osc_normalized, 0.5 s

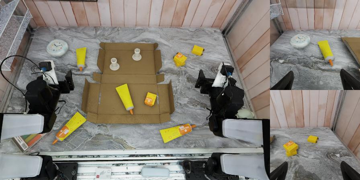R 364 -340 132, 98 -14 -16, -14 -99 4, 93. L 379 303 106, 96 3 -27, 3 -100 1, 82. Camera -5 8 702, 45 -3 -89, -2 -100 3

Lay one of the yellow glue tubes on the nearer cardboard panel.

[0.000, 0.000, 0.000, 0.000, 0.000, 0.000, -1.00, -0.056, -0.245, -0.012, -0.024, 0.297, 0.059, -0.76]
